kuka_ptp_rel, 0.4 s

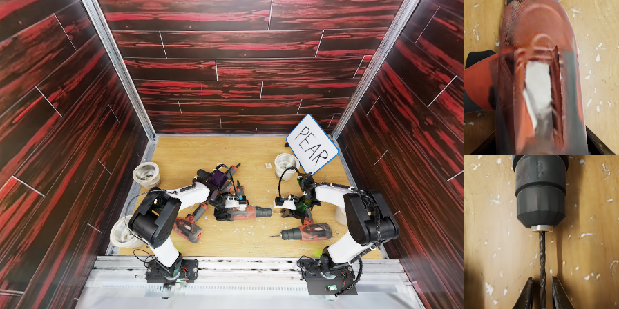R joints 9 93 41 -34 -34 -77, 226 -172 15, -5 56 -83, 100 -1 -7, 19. L joints -32 96 51 -31 28 56, 226 72 36, -8 -50 -86, -100 5 6, 69. Camera -134 62 897, 63 0 -78, 0 -100 -1

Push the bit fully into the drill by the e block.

R: PTP_REL {A1 0.01, A2 -0.05, A3 0.08, A4 -0.15, A5 0.00, A6 0.03}
R: GRIP(19.6)
L: GRIP(27.9)
